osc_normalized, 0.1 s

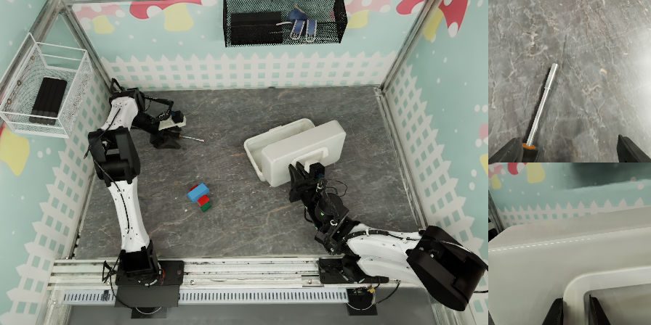R 263 -134 177, 93 36 -2, 35 -93 -13, 19. L 458 261 63, 3 -64 -76, -100 -5 -1, 71. Camera -165 4 948, 50 1 -86, -1 -100 -2

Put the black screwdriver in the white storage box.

[-0.002, -0.002, 0.007, 0.000, 0.000, 0.000, 1.00, 0.050, 0.038, -0.020, 0.016, -0.035, 0.002, -0.66]
